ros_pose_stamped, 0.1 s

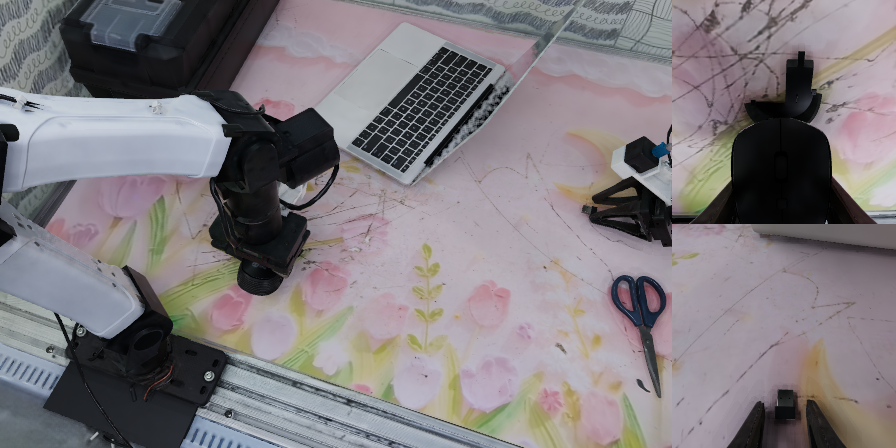R 398 -213 15, 2 82 -57, 100 -3 -1, 33. L 155 200 47, -3 3 -100, -7 -100 -2, 57. Camera -135 -19 699, 49 20 -85, 33 -94 -3
right_pose: {position: {x: 0.3977, y: -0.2128, z: 0.0146}, orientation: {x: -0.639, y: -0.615, z: -0.328, w: 0.324}}
right_gripper: {position: 0.0325}
left_pose: {position: {x: 0.1549, y: 0.2005, z: 0.0471}, orientation: {x: -0.999, y: 0.034, z: 0.017, w: 0.012}}
left_gripper: {position: 0.0572}

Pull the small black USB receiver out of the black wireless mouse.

right_pose: {position: {x: 0.3976, y: -0.2128, z: 0.0146}, orientation: {x: -0.639, y: -0.615, z: -0.328, w: 0.325}}
right_gripper: {position: 0.0340}
left_pose: {position: {x: 0.1951, y: 0.1934, z: 0.0536}, orientation: {x: -0.999, y: 0.048, z: -0.019, w: -0.008}}
left_gripper: {position: 0.0442}
